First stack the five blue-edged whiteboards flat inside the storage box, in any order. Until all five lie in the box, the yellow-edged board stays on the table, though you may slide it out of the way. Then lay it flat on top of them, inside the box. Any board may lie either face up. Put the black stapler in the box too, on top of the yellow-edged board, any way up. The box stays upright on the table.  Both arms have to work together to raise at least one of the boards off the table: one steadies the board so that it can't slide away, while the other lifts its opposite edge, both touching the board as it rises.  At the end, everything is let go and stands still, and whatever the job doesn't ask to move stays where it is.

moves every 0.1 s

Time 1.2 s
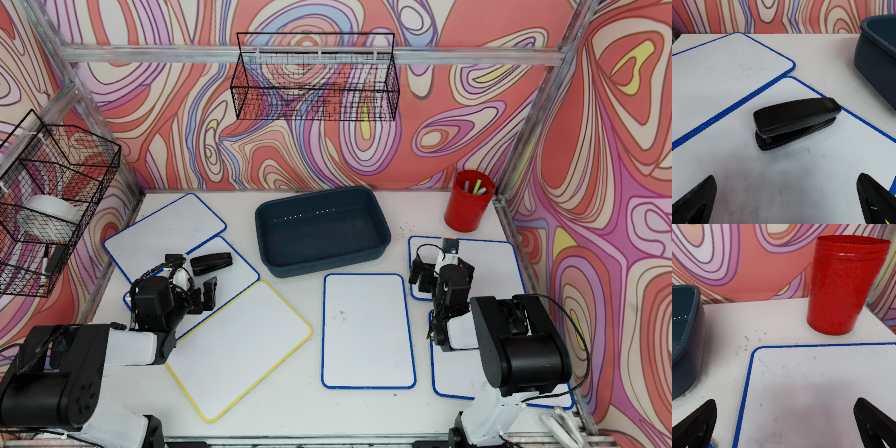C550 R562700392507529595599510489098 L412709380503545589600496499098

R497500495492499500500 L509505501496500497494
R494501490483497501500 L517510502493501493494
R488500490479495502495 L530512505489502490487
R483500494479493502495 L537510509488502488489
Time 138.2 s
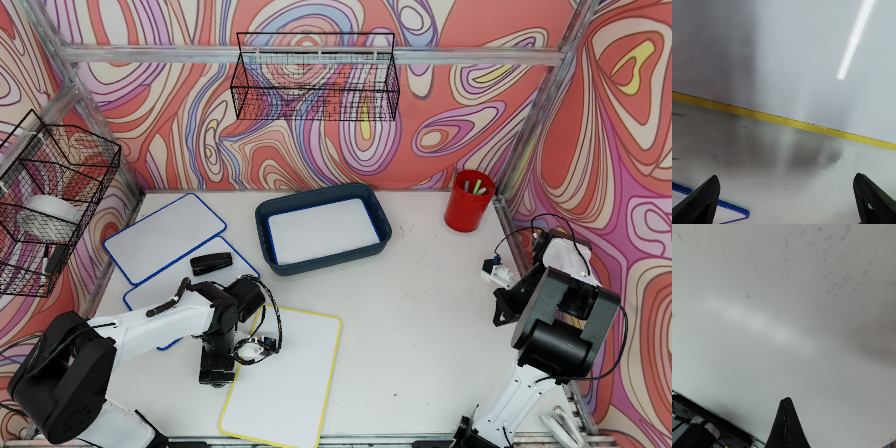C550 R589707351468594489592533522000 L433718331479598499511501401095

L508502515498513498505
L508501512499509498500
L508500509500505498500
L508500508501503497500
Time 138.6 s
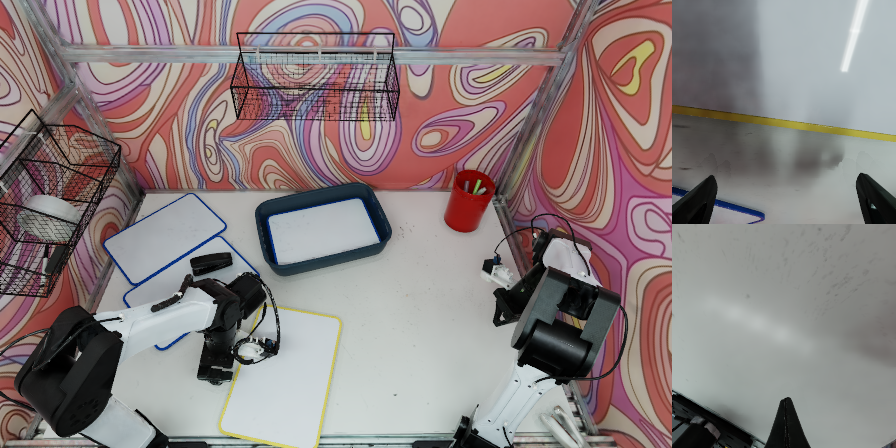C550 R589707351468594489592533522000 L433718333478598499503499400097

L508500507501501497500
L508500507
L507500506
L505501504
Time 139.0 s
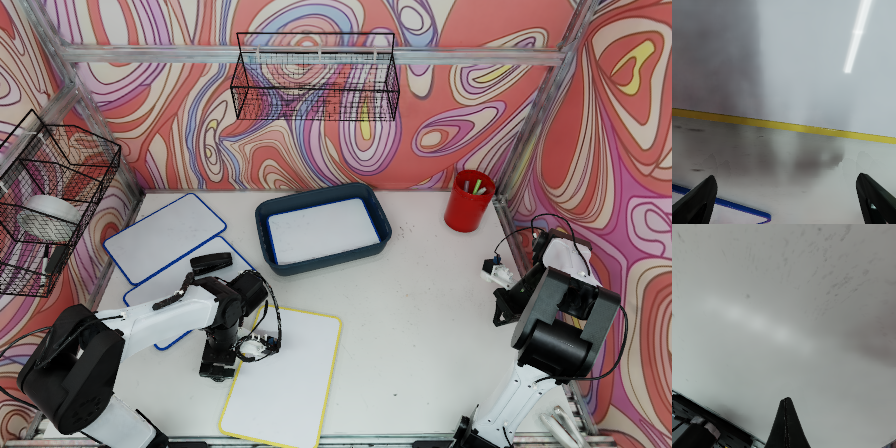C550 R589707351468594489592533522000 L434718335479598500502500400097

L503501501
L502501499
L502500499
hold
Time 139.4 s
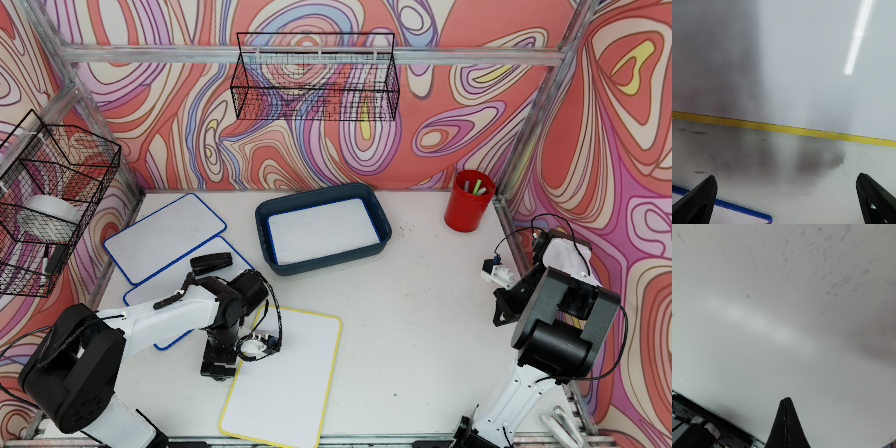C550 R589707351468594489592533522000 L434718335480598500502501400097

hold
hold
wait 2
L502500490500504500500
L504500482499507501500
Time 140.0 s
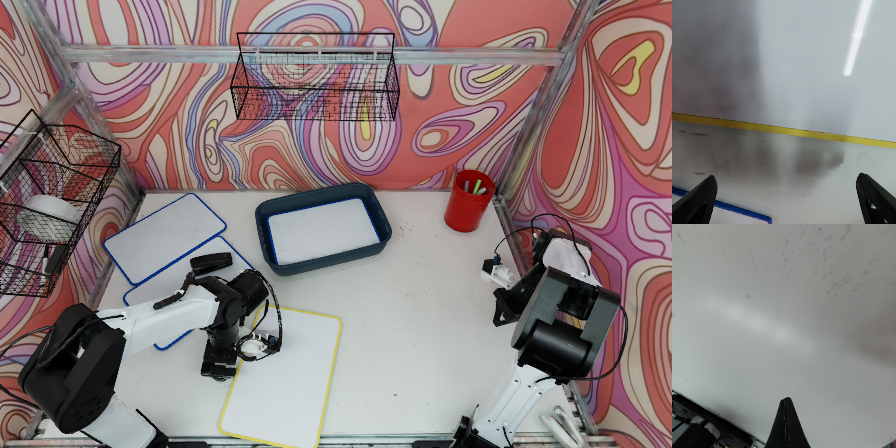C550 R589707351468594489592533522000 L435718334480598500501500400097

L503500482499506501500
L501499479500507500500
L498499479500506500500
L498499478500506500500
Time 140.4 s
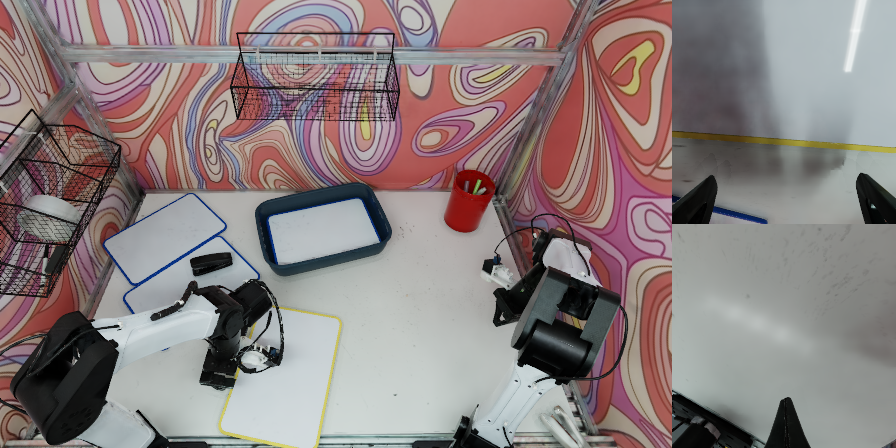C550 R589707351468594489592533522000 L436718330481598501494500400097

L499499481500506500500
L498500483499505501500
L497501484499505501500
L497501484499504501500
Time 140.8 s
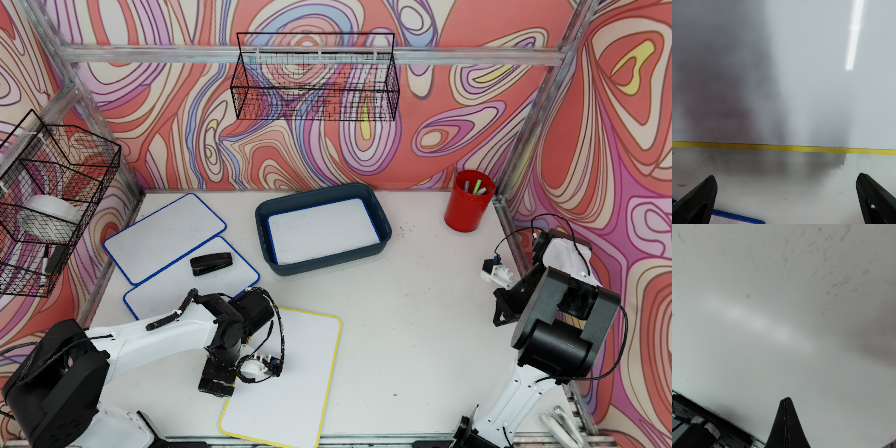C550 R589707351468594489592533522000 L437718326481598502489500401097

L497500484499504501500
L497500486500504501500
L496500489
L495500491
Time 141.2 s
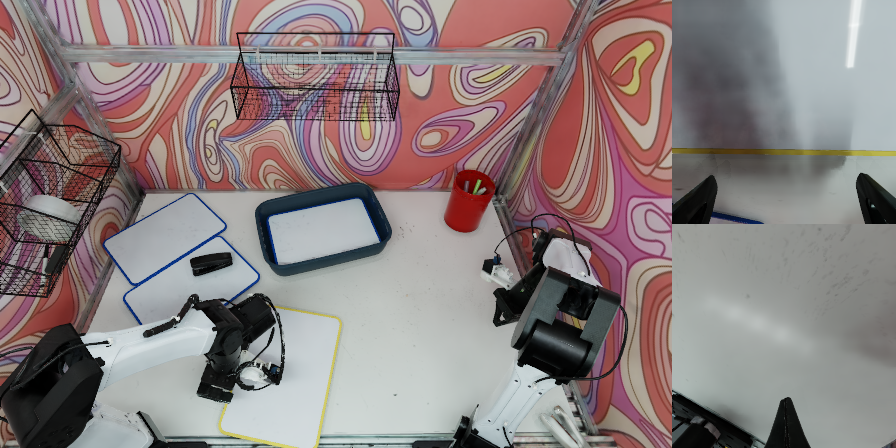C550 R589707351468594489592533522000 L438718324481598503485500401097

L495500493
L495500493
L495500493
L495500494
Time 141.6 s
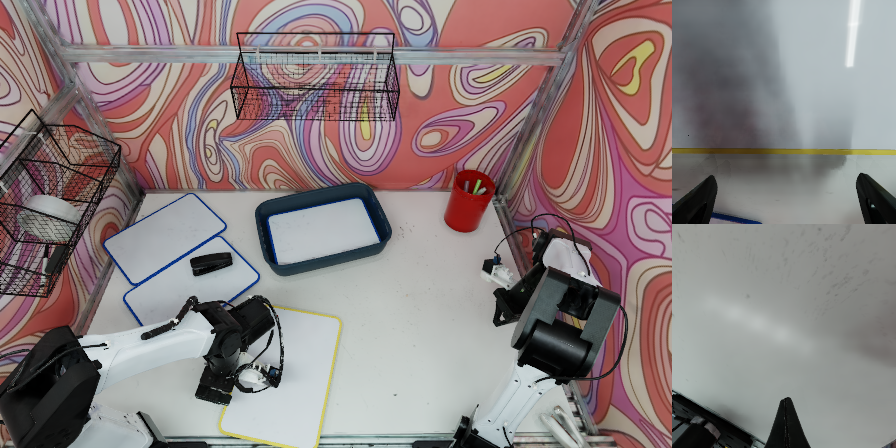C550 R589707351468594489592533522000 L437718323481598503484500401097

L496500497
L498500498
hold
hold
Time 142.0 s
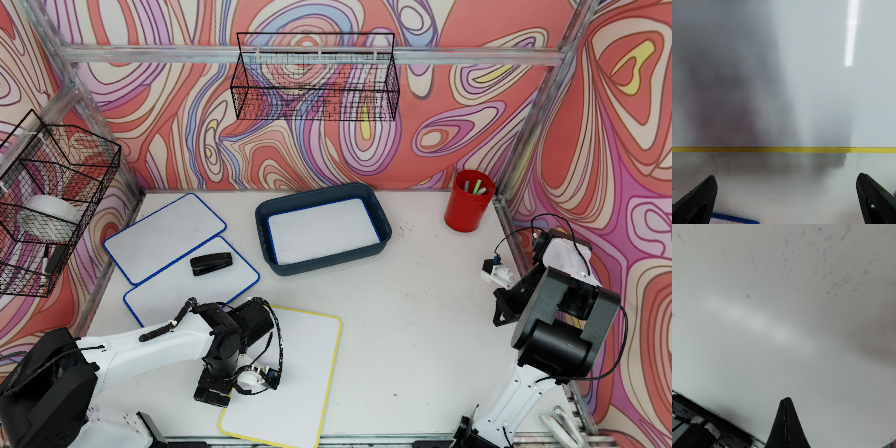C550 R589707351468594489592533522000 L437718322480598503485500401097

hold
hold
L499505501
L500509501
L500513501
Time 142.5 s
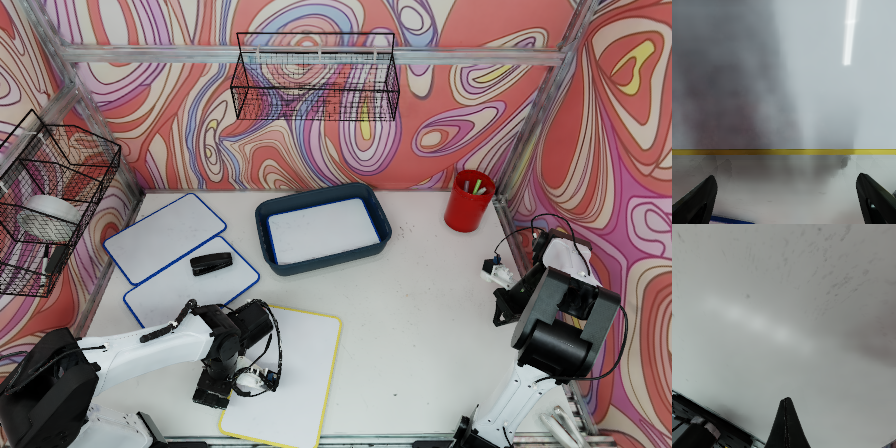C550 R589707351468594489592533522000 L436719322480598502485499401097

L503514504
L504513504
L504512505
L504510504
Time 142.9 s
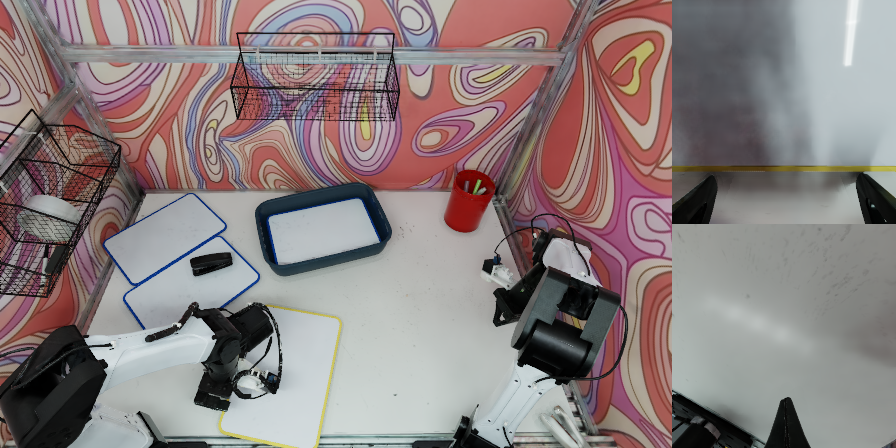C550 R589707351468594489592533522000 L436722322480598502485499401097

L503508504
L508505501500498498500
L514502498499496497500
L520502493499491495500
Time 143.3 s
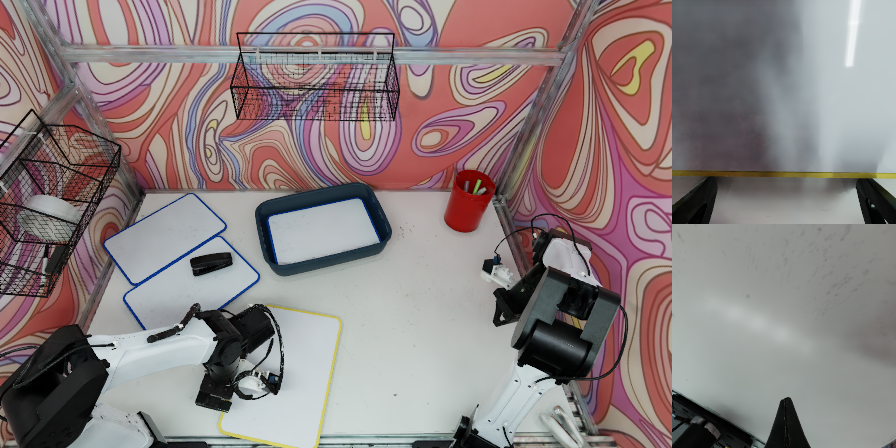C550 R589707351468594489592533522000 L437722321480598503486500401097

L526502489498487492500
L534502485498481492500
L540502483499477492500
L548502483499473494500
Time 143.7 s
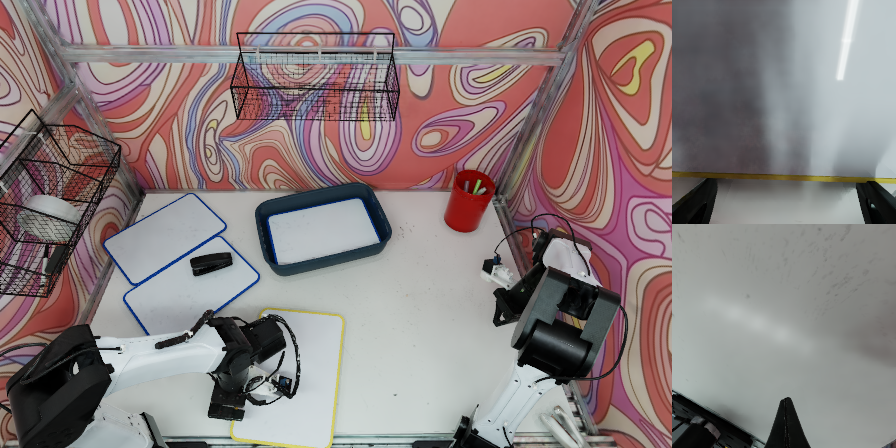C550 R589707351468594489592533522000 L444722316482598501499501400097

L552502483499470495500
L541502489499476495500
L541502493499478495500
L545501497499480496500
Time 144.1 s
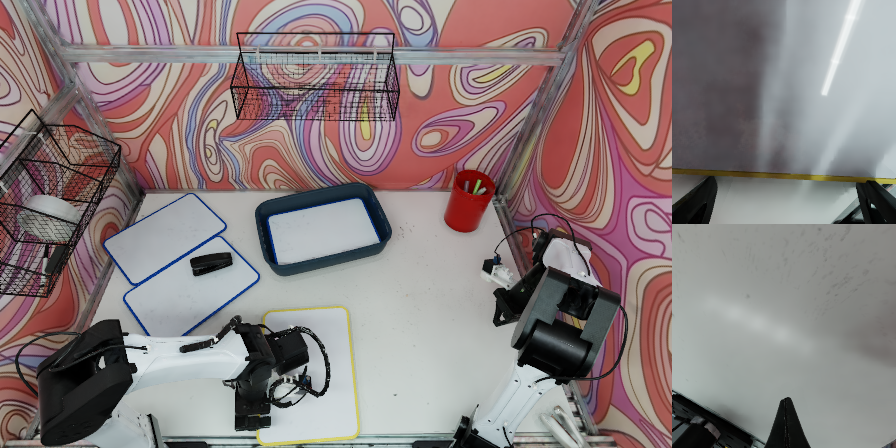C550 R589707351468594489592533522000 L454722311483599497519501402097

L549501498499482497500
L553501499500482496500
L551502500500482497500
L547502501499483498500
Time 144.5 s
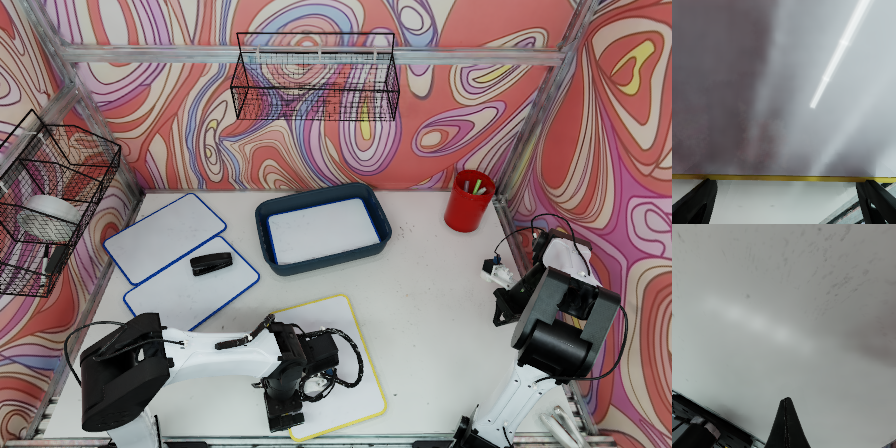C550 R589707351468594489592533522000 L469722311486599496534501406097

L548503502499483499500
L547503503498482499500
L545503503498484499500
L545503506499484499500
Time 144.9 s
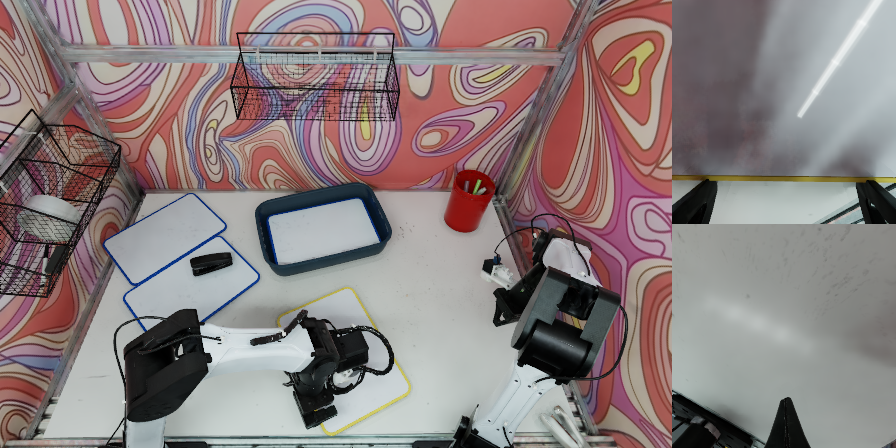C550 R589707351468594489592533522000 L483722312487599494548501412097

L545503507499483500500
L542503508499484501500
L541504510498484501500
L540505511498485501500
